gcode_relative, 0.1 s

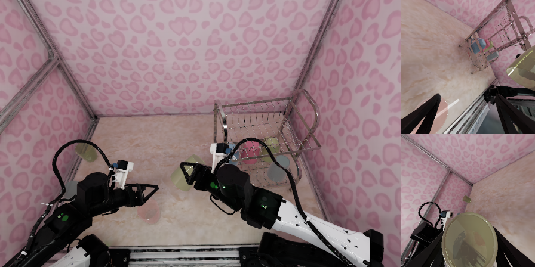R 203 -39 313, 68 69 -24, 29 -56 -78, 68. L 183 115 212, 51 -73 -45, -33 -65 68, 93. Camera -132 -77 875, 64 1 -76, -1 -100 -2

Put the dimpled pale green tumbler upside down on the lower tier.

T1 G91 G1 X-5.9 Y-11.1 Z-1.0 A-1.8 B-1.0 C0.7 S27.7
T2 G91 G1 X-2.7 Y0.4 Z-2.7 A2.0 B-0.2 C-1.3 S93.4
